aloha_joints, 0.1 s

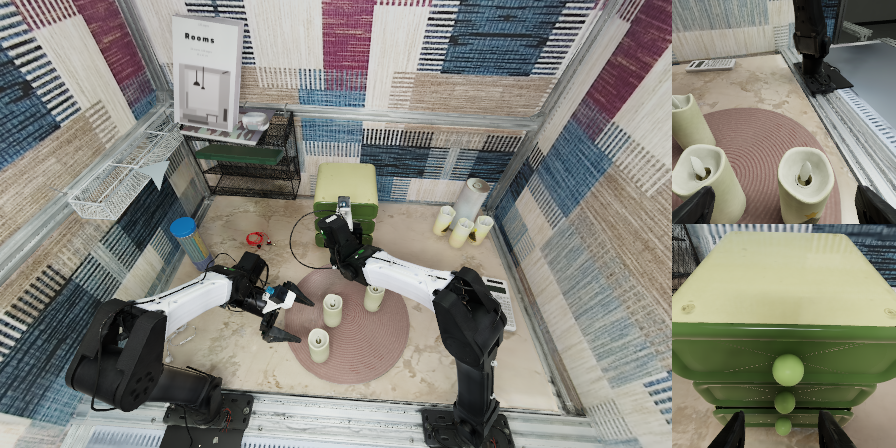R joints 46 113 84 2 43 19, 456 11 195, 93 1 -36, 2 -100 2, 47. L joints -14 80 41 -45 74 87, 174 95 148, -21 -94 -27, -97 22 -3, 85. Camera -99 6 817, 66 3 -75, 7 -100 1
[-0.253, 1.396, 0.721, -0.779, 1.289, 1.510, 0.91, 0.799, 1.968, 1.462, 0.031, 0.742, 0.326, 0.50]

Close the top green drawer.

[-0.226, 1.424, 0.742, -0.950, 1.324, 1.654, 0.92, 0.812, 1.927, 1.428, 0.007, 0.762, 0.347, 0.50]
